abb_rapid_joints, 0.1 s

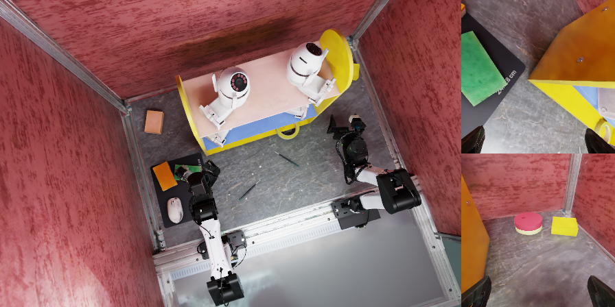R joints 0 91 15 64 14 5, 373 -345 123, 95 -25 -21, -25 -97 0, 91. L joints 1 66 46 -29 7 -46, 319 286 157, 63 -11 -76, 51 -69 52, 91. Camera 186 209 1328, 14 -4 -99, -29 -96 0
T_ROB_R: MoveAbsJ [0.3,91.1,15.1,63.6,14.0,5.3], vmax, fine, tool0;
T_ROB_R: g_MoveTo 91.4;
T_ROB_L: MoveAbsJ [1.1,66.2,45.6,-29.2,7.3,-46.3], vmax, fine, tool0;
T_ROB_L: g_MoveTo 91.4;

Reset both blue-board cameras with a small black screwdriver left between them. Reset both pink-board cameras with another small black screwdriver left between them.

T_ROB_R: MoveAbsJ [1.0,89.6,14.3,61.1,12.4,4.5], vmax, fine, tool0;
T_ROB_R: g_MoveTo 51.8;
T_ROB_L: MoveAbsJ [1.0,64.9,44.2,-27.8,8.9,-41.9], vmax, fine, tool0;
T_ROB_L: g_MoveTo 51.3;
